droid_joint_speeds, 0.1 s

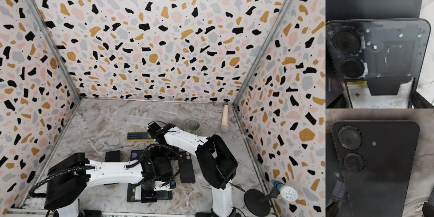R joints 42 113 80 -58 0 38, 265 -67 41, -1 -1 -100, 7 -100 1, 100. L joints -69 106 68 -50 1 18, 118 -1 31, 1 -3 -100, -100 -6 -1, 80. Camera -99 -40 831, 68 -1 -74, 1 -100 3

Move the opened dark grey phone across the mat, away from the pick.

[0.00, 0.04, -0.08, 0.12, 0.00, 0.00, 0.05, 0.01, 0.00, 0.02, -0.02, 0.00, 0.01, 0.43]
